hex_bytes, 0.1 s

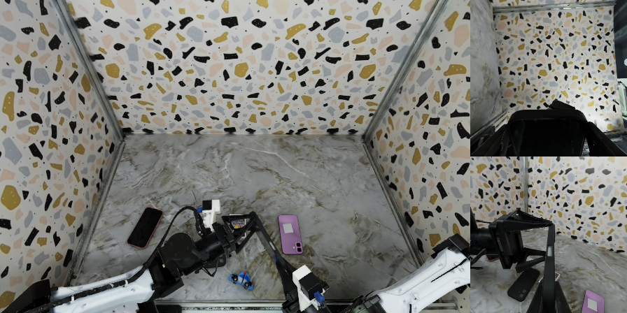R 115 602 198, -49 0 87, 87 -9 49, 9. L 47 615 302, 87 -11 48, -7 -99 -10, 74. Camera 889, 1 76 65, 100 -1 0

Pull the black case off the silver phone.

800800800800800800FFF8097FF7FE80080080050C
